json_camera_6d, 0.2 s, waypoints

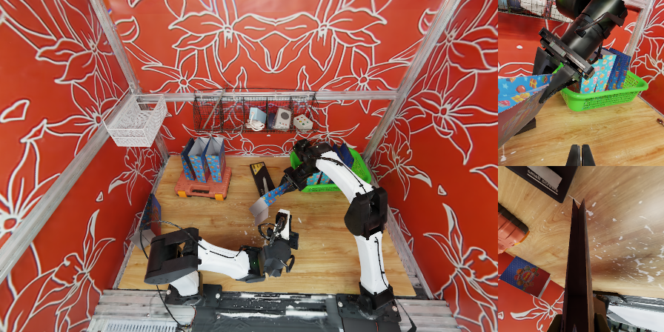R 136 99 868, -58 62 53, 60 76 -22, 25. L 142 186 735, 40 -63 66, 91 16 -39, 0. Camera 881, -2 -67 -74
{"right": {"position": [0.136, 0.099, 0.868], "rotation": [0.542, -0.189, 0.819, 0.604, 0.765, -0.223], "gripper": 0.025}, "left": {"position": [0.142, 0.186, 0.735], "rotation": [-0.142, -0.756, -0.640, 0.905, 0.163, -0.393], "gripper": 0.000}}

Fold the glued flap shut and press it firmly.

{"right": {"position": [0.137, 0.099, 0.868], "rotation": [0.544, -0.196, 0.816, 0.608, 0.762, -0.222], "gripper": 0.021}, "left": {"position": [0.115, 0.211, 0.743], "rotation": [-0.195, -0.749, -0.633, 0.902, 0.116, -0.416], "gripper": 0.000}}
